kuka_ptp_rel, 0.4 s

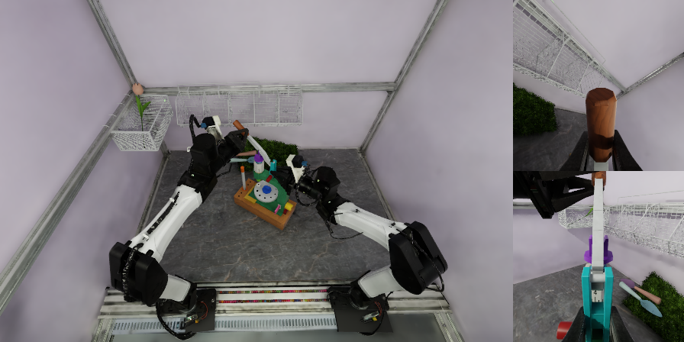R joints 30 85 51 36 -28 0, 367 -18 293, 55 84 1, 84 -55 0, 21. L joints -26 82 77 6 12 -51, 433 94 416, 83 -55 -1, -34 -52 78, 20. Camera -113 59 888, 63 -1 -78, -2 -100 0

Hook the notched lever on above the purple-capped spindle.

R: GRIP(14.0)
L: PTP_REL {A1 -0.34, A2 0.03, A3 -0.34, A4 0.08, A5 -0.22, A6 0.12}
L: GRIP(0.0)
